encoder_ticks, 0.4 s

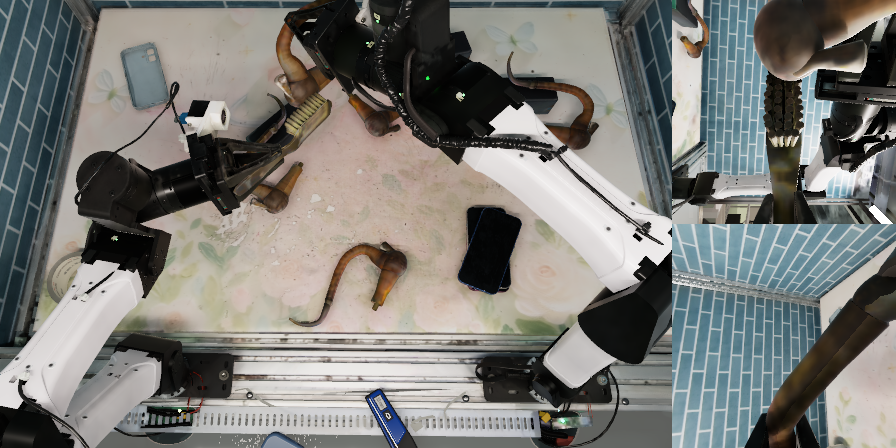R joints 42 101 101 -15 -6 74, 395 80 367, 63 72 -28, 1 -37 -93, 17. L joints -9 60 29 40 62 -105, 252 112 300, 32 -95 7, 9 10 99, 14. Camera -30 22 843, 34 2 -94, 1 -100 -1
2529,3203,3192,1878,1977,2885,17,1943,2735,2383,2500,2753,853,14

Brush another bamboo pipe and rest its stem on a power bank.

2506,3252,3245,1827,1946,2830,0,1904,2586,2347,2374,2707,902,0
